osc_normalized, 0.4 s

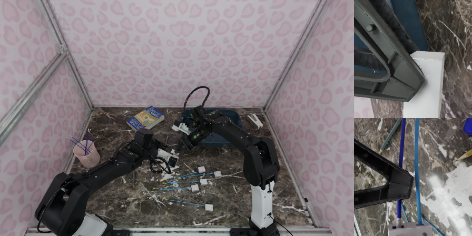R 326 5 149, -22 71 -67, 60 -44 -67, 25. L 339 59 145, 52 -62 -59, -55 28 -78, 4. Camera -133 39 890, 66 -3 -75, -2 -100 3

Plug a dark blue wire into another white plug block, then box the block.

[-0.021, -0.010, 0.000, -0.002, 0.004, 0.020, 0.73, 0.025, 0.040, -0.009, 0.017, -0.007, 0.029, 0.88]
